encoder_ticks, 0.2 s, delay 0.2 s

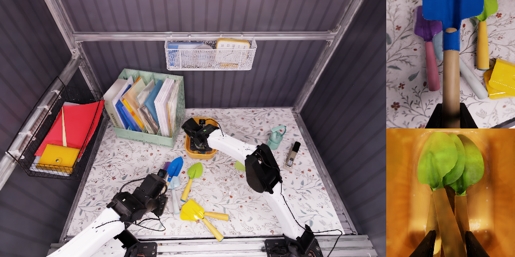R joints 42 139 121 -52 21 43, 450 17 55, 47 -5 -88, -8 -100 1, 35. L joints -39 46 32 -48 -9 -13, 173 195 99, 44 -19 -88, -39 -92 0, 18. Camera -111 66 883, 63 -1 -78, -2 -100 -1
2524,3633,3423,1461,2286,2533,35,1607,2575,2416,1504,1951,1902,18

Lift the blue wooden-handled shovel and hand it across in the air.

2524,3633,3427,1453,2283,2530,35,1606,2571,2420,1499,1951,1901,0
